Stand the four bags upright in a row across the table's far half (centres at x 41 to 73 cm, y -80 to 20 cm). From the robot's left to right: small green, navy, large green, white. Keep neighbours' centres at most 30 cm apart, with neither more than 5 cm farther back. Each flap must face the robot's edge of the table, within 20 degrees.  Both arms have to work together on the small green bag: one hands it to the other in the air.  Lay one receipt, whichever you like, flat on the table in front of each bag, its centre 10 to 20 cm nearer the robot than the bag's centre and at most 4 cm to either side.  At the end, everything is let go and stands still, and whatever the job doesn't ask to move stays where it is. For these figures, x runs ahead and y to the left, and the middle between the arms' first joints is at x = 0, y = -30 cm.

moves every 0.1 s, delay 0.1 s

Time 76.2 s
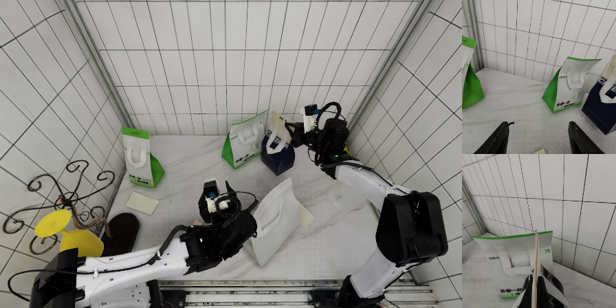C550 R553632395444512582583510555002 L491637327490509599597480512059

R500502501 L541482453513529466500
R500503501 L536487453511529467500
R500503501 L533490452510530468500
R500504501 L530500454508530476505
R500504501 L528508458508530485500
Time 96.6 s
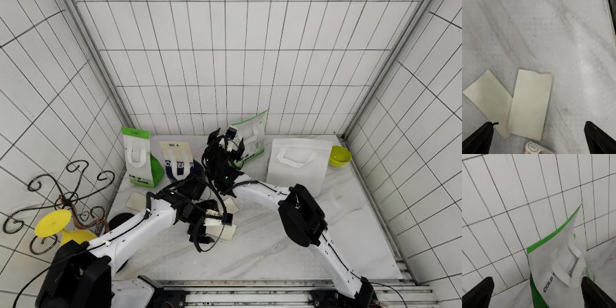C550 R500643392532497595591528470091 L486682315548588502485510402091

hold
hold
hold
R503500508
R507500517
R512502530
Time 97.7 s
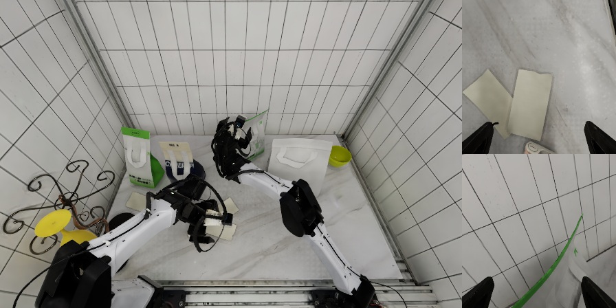C550 R509642409536496593589530467091 L486682315548588502485510402091

R496509512498496497496
R494507506498496498500
R495506503499497498483
R495506502499497498485
R496505502499498499474
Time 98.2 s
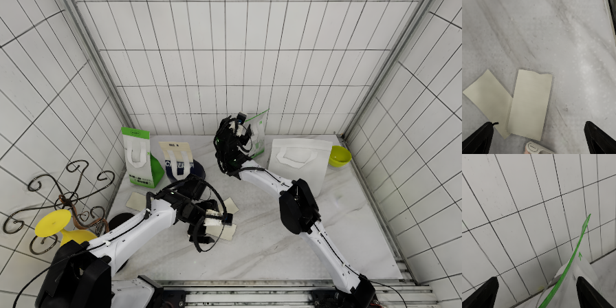C550 R509643411534497594590529468070 L486682315548588502485510402091

R496506502499498499481
R497505502499498499460
R498505502499499499460
R499503501499499499460
R500502501500500499478
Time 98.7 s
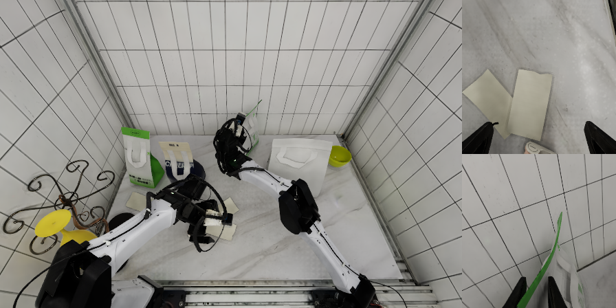C550 R508644411533497594591528469006 L486682315548588502485510402091

R500501500500500500494
hold
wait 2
R501492500
R501483500
R501472500
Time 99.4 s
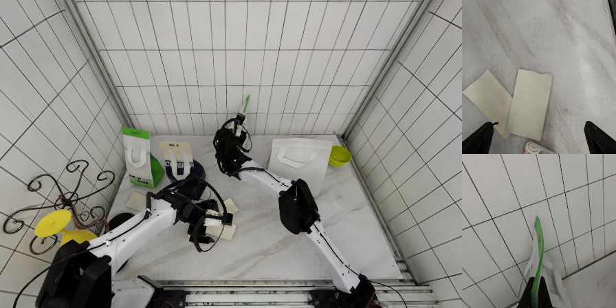C550 R508643411532498595591528470003 L486682315548588502485510402091

R501463500
R502471499
R502485499
R501500499498500498498
hold
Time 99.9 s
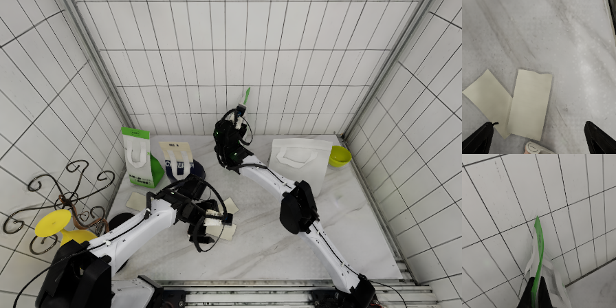C550 R508634411532497595591529470003 L486682315548588502485510402091

R501498499
R501498499
R501497499
R502496499
R501495499
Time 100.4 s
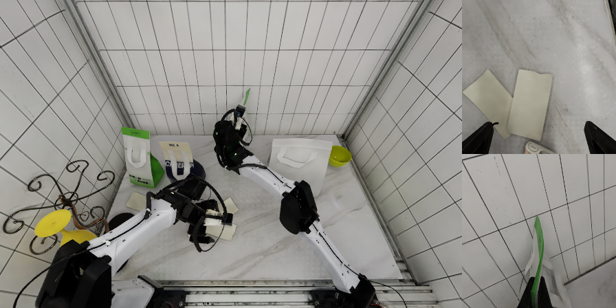C550 R508636411532498595591528470003 L486682315548588502485510402091

R502494499
R502490499
R501491499
R501490499
R501490499
R501490499
R501491499
R501491499
R501491499
R501491499
R501491499
R501493499
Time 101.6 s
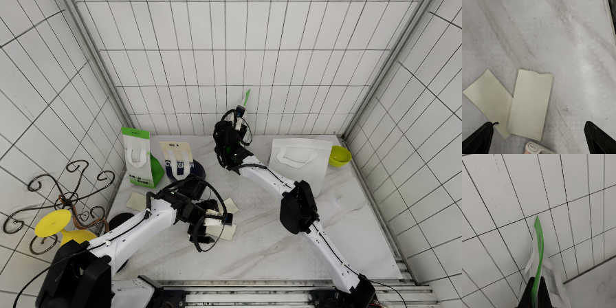C550 R508635411532498595591528470003 L486682315548588502485510402091

R500496499
hold
R499502500
R499503500
R499503500
R498497499499497500498 L503504502499501502500
R497492497499495500498 L506507504498503505500
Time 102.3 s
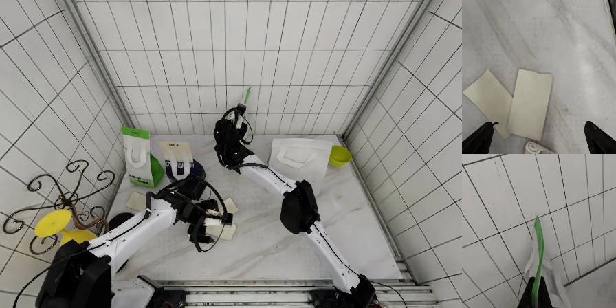C550 R508633411531497595591529471003 L487682316548588501485509402091

R495481493499488500498 L511513507497506509500
R493473490499482500498 L514518509496509513500
R492466485499475500498 L512520508497509514500
R491463483500470502498 L508519507497508515500
R492467479500467502498 L502515504498507513500
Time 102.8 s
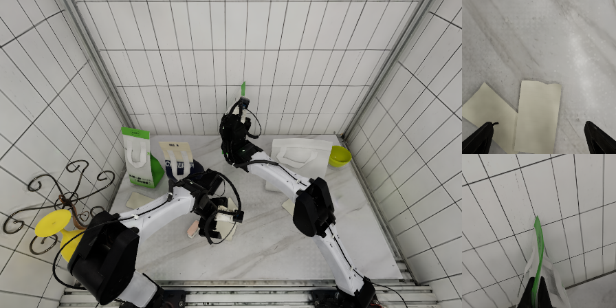C550 R508621406511498599596526490003 L494688319538592492475502403091

R491473477500464502498 L500512502499505511500
R492482472499463501498 L496508499499503508500
R492487467499462501498 L494506497499502506500
R496491461499462501498 L494504497500502505500
R499491455499462501498 L494503498500501504500
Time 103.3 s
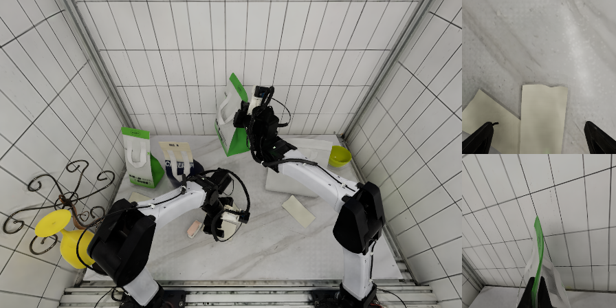C550 R512609395470498595592528529003 L495690321532594490471500404091

R504493450499463501498 L495503497500501504500
R507495446499463501498 L495503497500501503500
R509501443498464501498 L496503497
R510506441498464501498 L497502498
R508513444497464500498 L498502498
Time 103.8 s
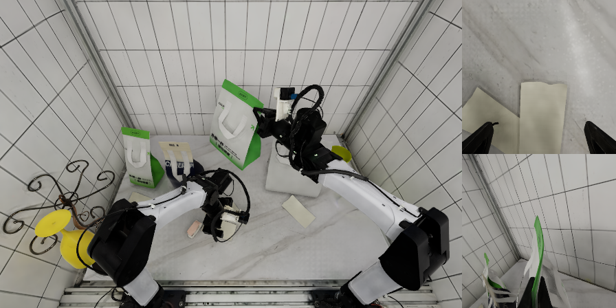C550 R521602375435497576573528563003 L494690321529595491471500404091

R506518448497465500498 L498502498
R501525458497468500498 L499502498
R497533466496470500498 L499501498
R489544484496474500498 L499501498
R484552498496477500498 L499501498
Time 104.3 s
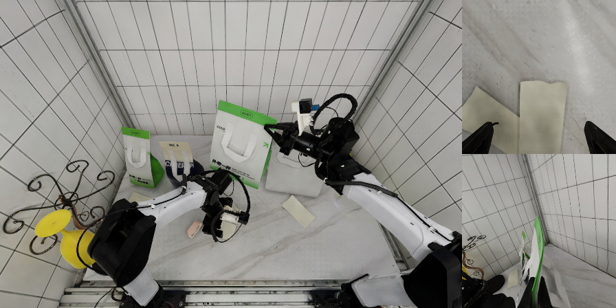C550 R526606360413496549546528584003 L494690321529595491470500404091

R476562517496481500498 L499501498
R472574530495485499498
R473573533495490499498
R476561531497493500498
R481544523500495501498
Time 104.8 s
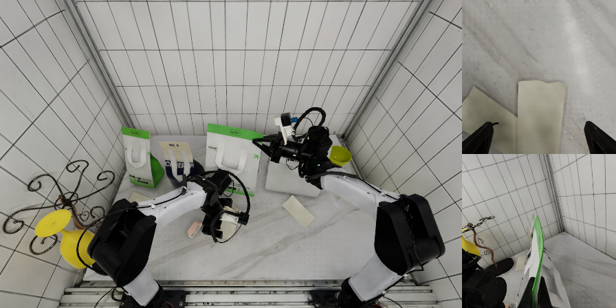C550 R518630370406500534532531589003 L494691320529595490470499404091

R485536516501497502498
R488533508
R491533505
R493529503497498500498
R494527502496499499498
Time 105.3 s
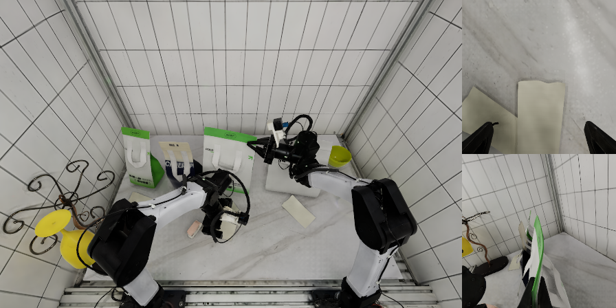C550 R516635374405495532529526592003 L494691320529595490470499404091

R495527501494499499498
R495527501494499499498
R495528501493499498498
R495529502492499498498
R496527501492500498498
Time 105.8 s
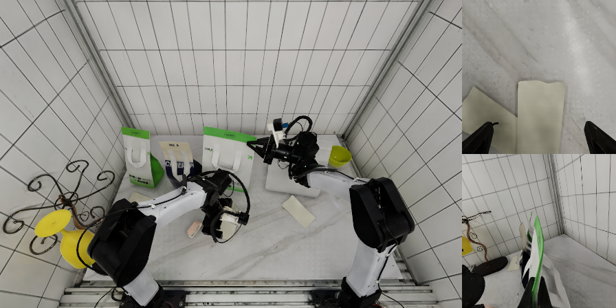C550 R515639374405496531529527592003 L494691320529595490470499405091

R497520501494500499498
R499509500497500500498
hold
R500498500
R500497500
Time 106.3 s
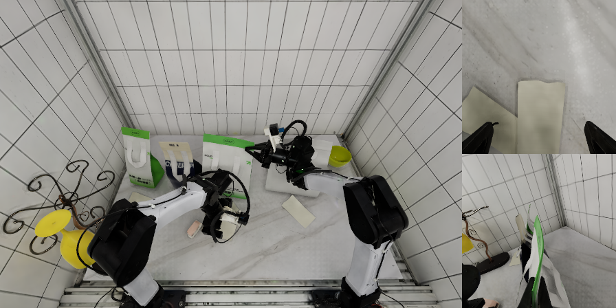C550 R514643373405498531528531591003 L494691320529595490470499405091

R500498500
R500498500
hold
hold
hold
hold
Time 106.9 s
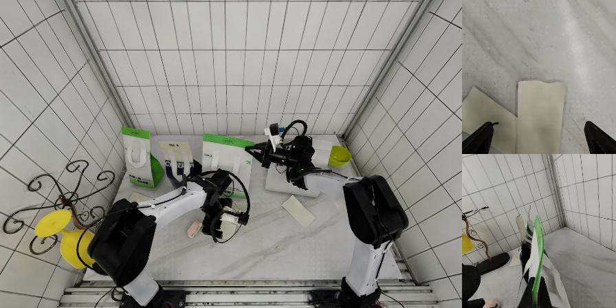C550 R514642373405497531528531591003 L494691320529595490470499405091

hold
R502500500500500499506 L503509498500502500500
R504500501 L506517496
R504502500500500500525 L508525496500504500500
R504505500499500500524 L509530499500505500500
R503502500500500500540 L508529503501504499500
R502499500500500499528 L506526504501504499500
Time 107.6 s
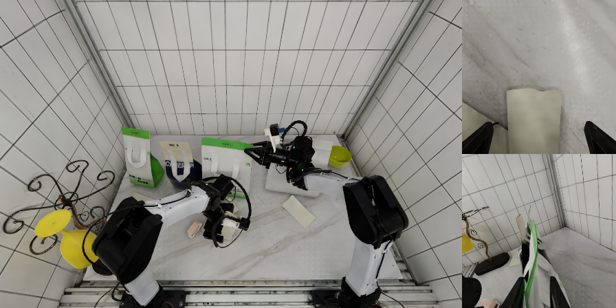C550 R514643373405497531528531591038 L495698317527595487467497406091

R506498499500501499516 L505518505502503499500
R509499498 L505514505502503499500
R514499497499503499500 L501514502500503501500
R519495496500504500500 L497516499499502503500
R524490495502505500500 L496515499499502503495
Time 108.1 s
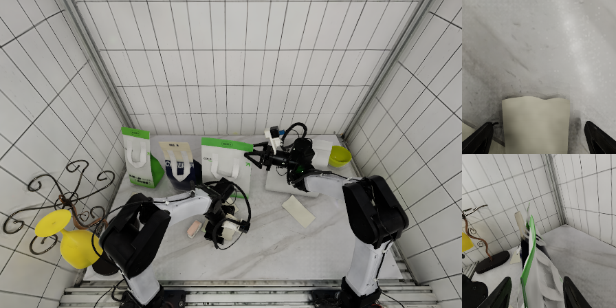C550 R517647372405500532530534589053 L495702317527595487465497406090

R527485494504506501500 L496513499499501503495
R531482492505507501500 L498510501500501503492
R534483490505507501500 L498510501500501503492
R536483488503510499500 L501503503501501501492
R535482486502513497500 L504496504501501499492
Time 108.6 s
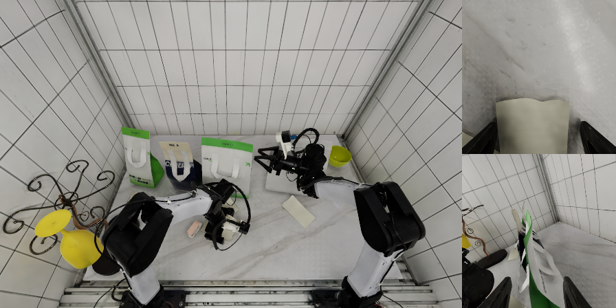C550 R527646369408500539537534586053 L495703317527595487465497407079

R534484482501517494500 L504488504501501499492
R533489480500520491500 L504479504501501499492
R536499478497524488509 L504470505501501499492
R540508477494526485509 L505464505502501498492
R544514474493528483512 L504469503501501499492
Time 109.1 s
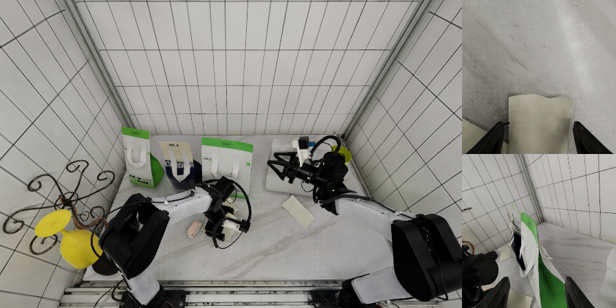C550 R539641358419507558558530576061 L496697318527595488465498406065

R546518471492529482507 L502476500500501499492
R548521468491529482511 L501486499499501500492
R549523466490529481508 L501492499500501500492
R550525463491529481511 L503493502500501499492
R552527461491529481507 L504493503501501499492
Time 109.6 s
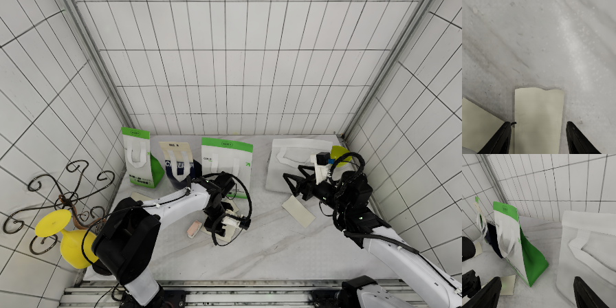C550 R556643343448523582586520548080 L495692317526595487465497407050

R553529462491527481511 L505493504502501498492
R552528464492526482508 L505493505502501498492
R546527469492522484505 L504494504502501498492
R541526471493519485500 L503496503501501499493
R533521478494515488500 L502498501
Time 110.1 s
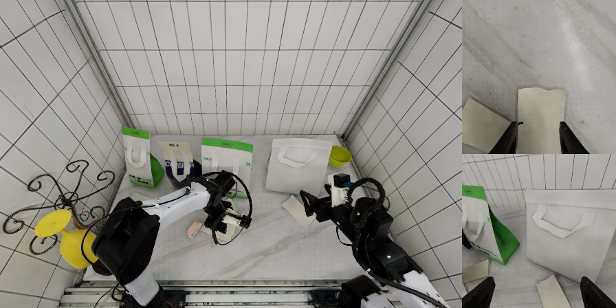C550 R570647330476532592597507523089 L496691319528595488464499407037

R526517483495512490500
R518513490496508492500
R512509494497505494500
R508506496498503496500
R505504497499502497500
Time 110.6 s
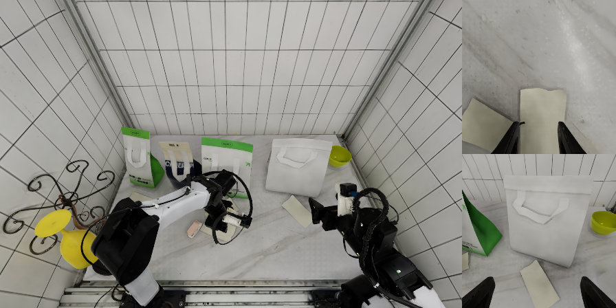C550 R575650327485536592599502515089 L496690319528595488464499407036

R504502497
R504501497
R503501498
R502501499
hold
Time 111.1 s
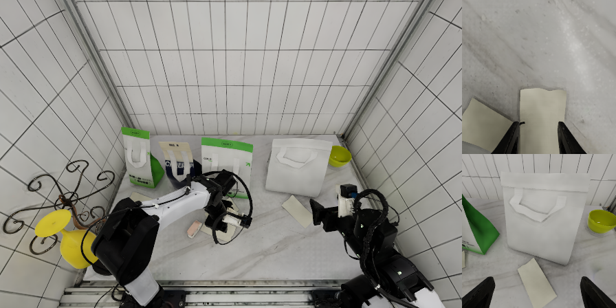C550 R576651326486537592599500514089 L496690319528595488464499407036

hold
hold
hold
L500503500500500500540
L500505500500500500540
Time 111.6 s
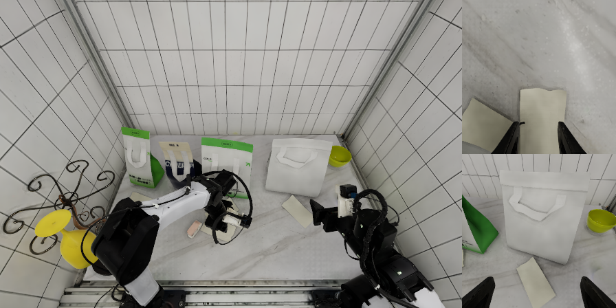C550 R576651326487537592599500514089 L496690319528595488464499407064

L500511499500500500539
L500516498500500500517
L500525497500500500509
L499531495
L500532496
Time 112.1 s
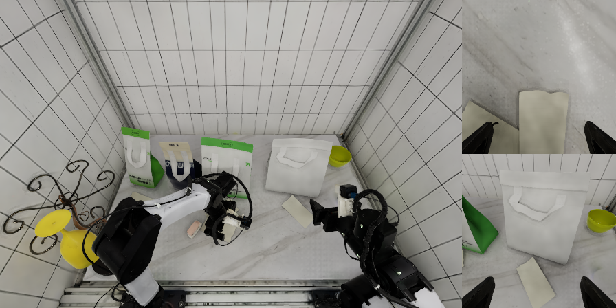C550 R576651326487537592599500514089 L496696318527595487463498407091

L501528499
L502522501
L501517501
L497516498500499501500
L493516496499498504500
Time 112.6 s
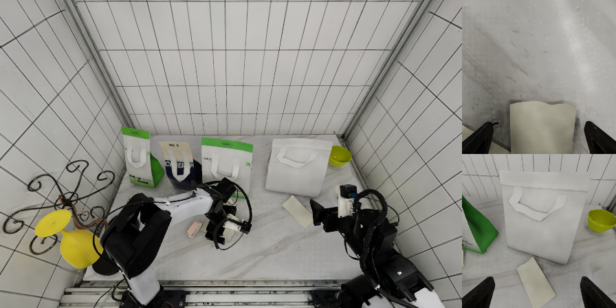C550 R576651326487537592599500514089 L497701318528595488463499407091

L492516495498498504495
L492514495498498504495
L493512496499498504492
L493510497499498504492
L493509498500498503492
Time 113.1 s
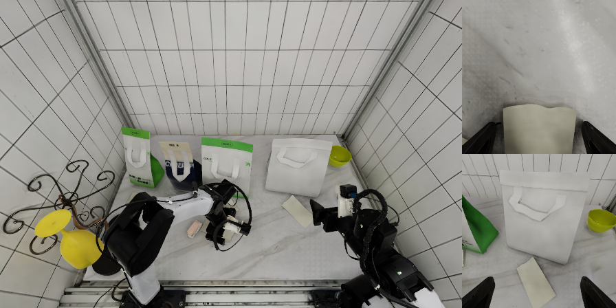C550 R576651326487537592599500514089 L496703317527595487462498407080

L493509498500498503492
L493509497499498504492
L493509497499498504492
L492508495498499504492
L492508494498499504492
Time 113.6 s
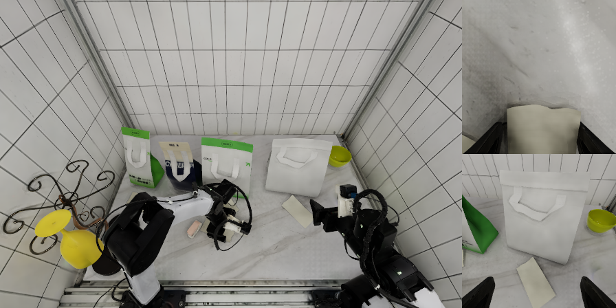C550 R576651326487537592599500514089 L497703318528595488464499407067

L492508494498500504492
L492508494498500504492
L492508494498500504492
L492508494498500504495
L496494496499500502495
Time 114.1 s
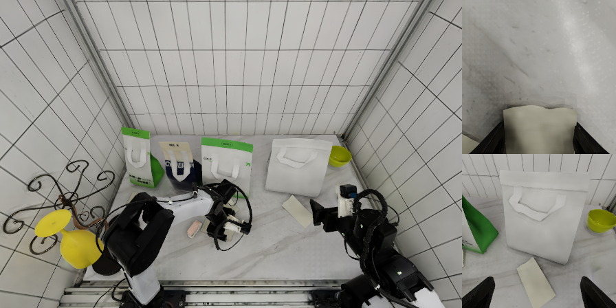C550 R576651326487537592599500514089 L497703318528595488464499407064

L500479499499500500506
L499465499
L499451500
L497444509503497497500
L493445514504493496500
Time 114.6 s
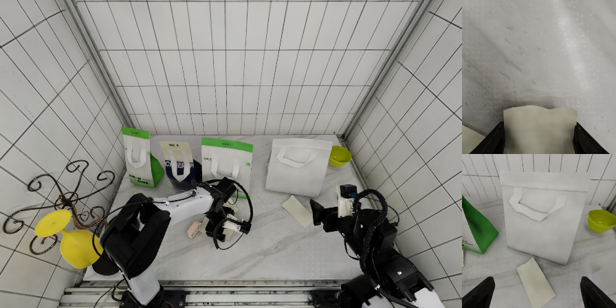C550 R576651326487537592599500514089 L496695317526596486464496407064

L478459523503485496500
L464471533502478497500
L451481545503472497500
L447484551505471497500
L447488550506471497500
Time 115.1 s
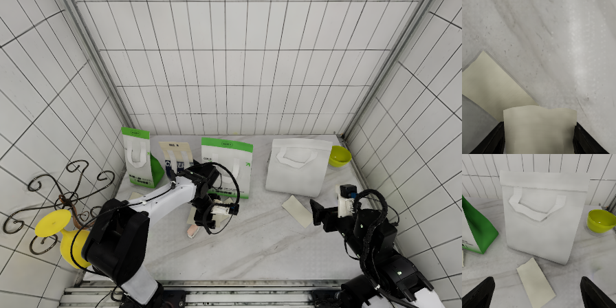C550 R576651326487537592599500514089 L477689330529596495497496400064

L449491548507472497500
L455499537506476498500
L460507527504479498500
L473518517502486499500
L483527510501490499500
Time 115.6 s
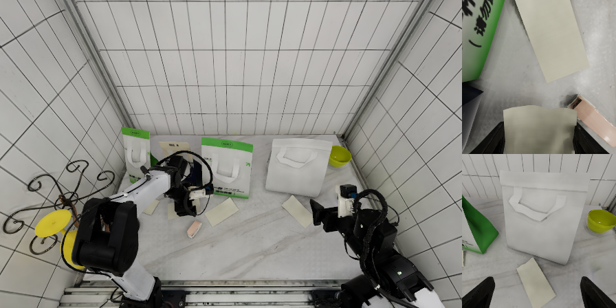C550 R576651326487537592599500514089 L460694338529596504526496404064

L493524510503495499500
L497518512505497499500
L498505516507498498500
L498498516507499498500
L498494514506499499500
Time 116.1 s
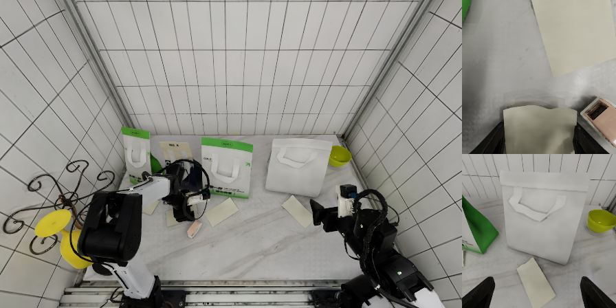C550 R576651326487537592599500514089 L459702338528596504529495404064

L499494512505499499500
L499494510504499499500
L499494509504500499500
L499494508503500499500
L500494507503500499500
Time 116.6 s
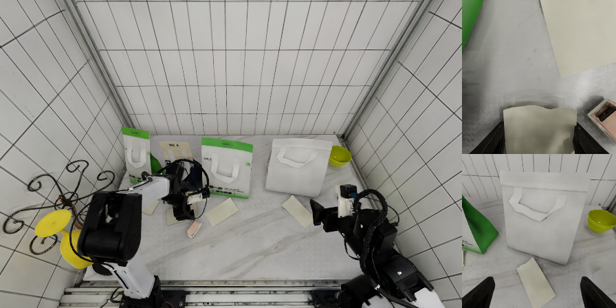C550 R576651326487537592599500514089 L459702339528596506529497404064

L501495506
L501495506
L501495505
L501495504
L501497502
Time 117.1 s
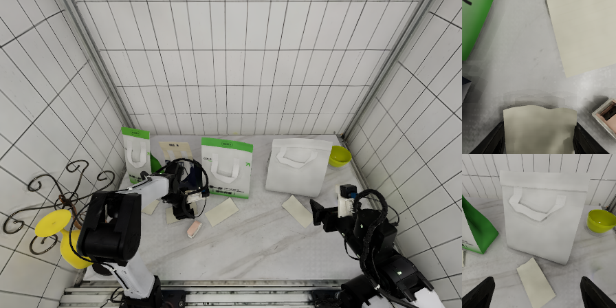C550 R576651326487537592599500514089 L458701341529596507530498405064

L501498501
L501498500
L501498500
L501498500
L501498500
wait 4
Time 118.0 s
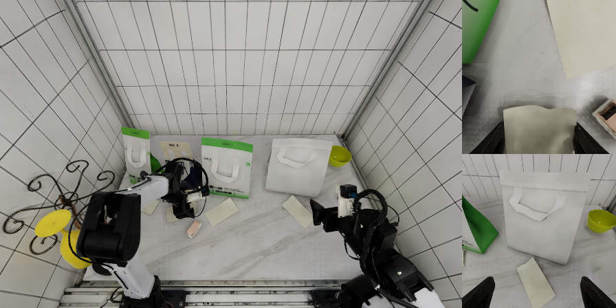C550 R576651326487537592599500514089 L459700341529595508529499404064

hold
L500503500500500500508
L500505500
L500492500500499500519
L500478500501498500519
L498460500506490498512
L496448500511482496500
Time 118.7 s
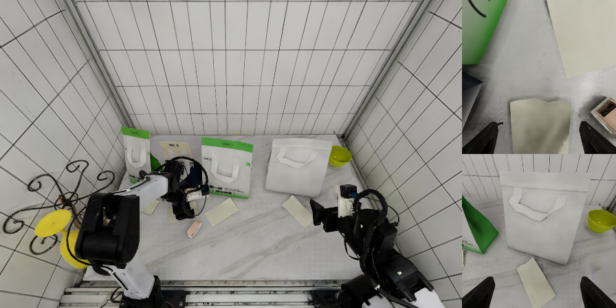C550 R576651326487537592599500514089 L459695342530595512530503405081

L494446496514474493500
L492454492515469490500
L493465488514466487500
L495467491516465485500
L497468492517465484500
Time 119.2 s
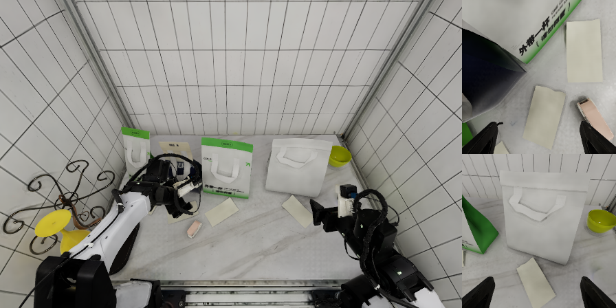C550 R576651326487537592599500514089 L457670338531582548563520425082

L499467493519465484500
L500470491519466482505
L500472489519467479505
L495475490518469477505
L493477491518471476500
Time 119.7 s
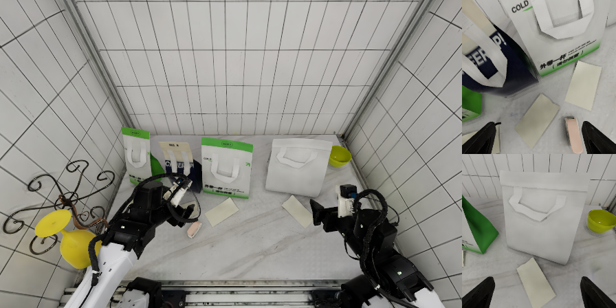C550 R576651326487537592599500514089 L459658330528561574586518452087

L491481494516475477500
L491484495514478479500
L491489499510482483500
L492491501508486487500
L493495505506489491500
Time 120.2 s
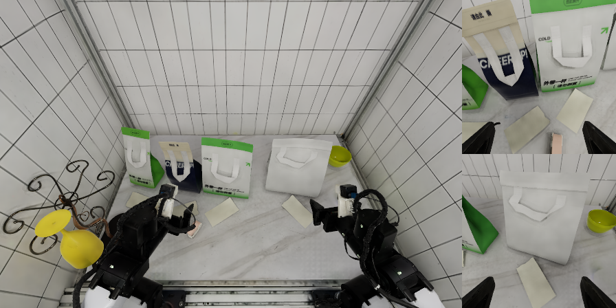C550 R576651326487537592599500514089 L457651325524541588596503473088

L494498506504492495500
L496500507503494497500
L497500506503495498500
L498500506502495498500
L498500506502496499500
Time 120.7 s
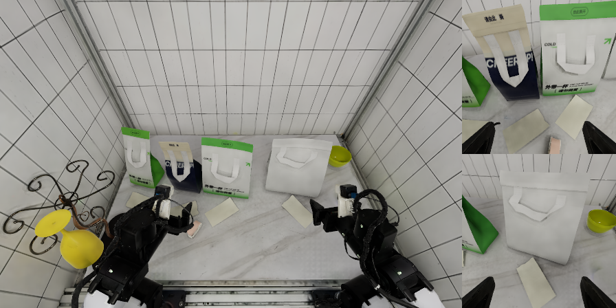C550 R576651326487537592599500514089 L457651325522539589597500476088

L498499505502496499500
L498500504501497500500
L499502502
L500502501
hold
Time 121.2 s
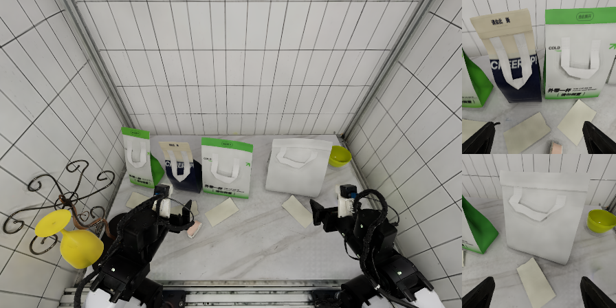C550 R576651326487537592599500514089 L456651326519537591598500480088

hold
hold
hold
hold
hold
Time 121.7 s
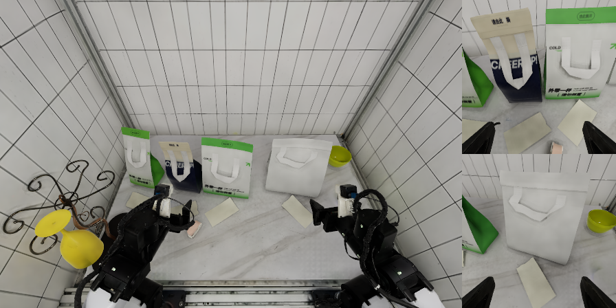C550 R576651326487537592599500514089 L456651326519537591598500480088

hold
hold
hold
hold
hold
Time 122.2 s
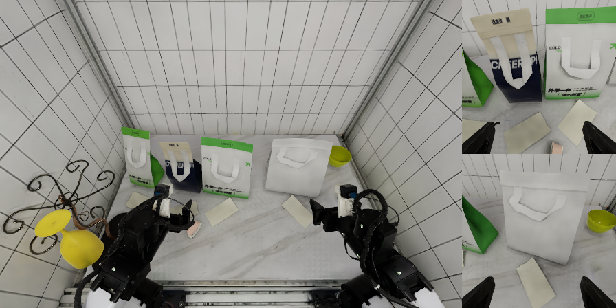C550 R576651326487537592599500514089 L456651326519537591598500480088

hold
hold
hold
hold
hold
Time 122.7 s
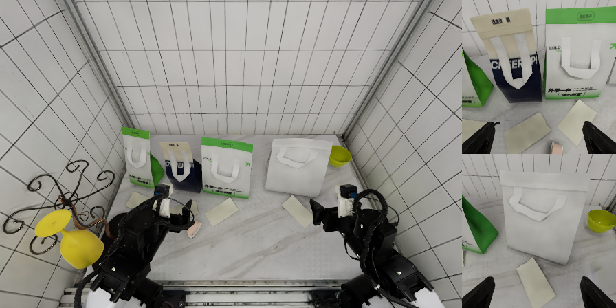C550 R576651326487537592599500514089 L456651326519537591598500480088

done
